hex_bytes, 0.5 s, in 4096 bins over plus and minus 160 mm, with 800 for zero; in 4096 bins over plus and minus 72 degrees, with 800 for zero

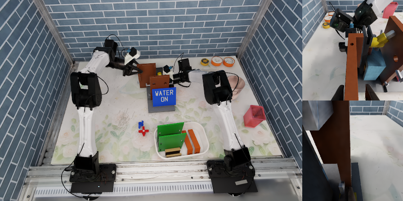R 26 801 682, -96 27 -6, -6 1 100, 0. L -74 671 672, 91 42 6, 6 1 -100, 32. Camera 836, -2 82 57, 100 2 0

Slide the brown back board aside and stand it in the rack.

7DD7FB8007FF7F6813FFF7DB80680E7FB8027F5B62
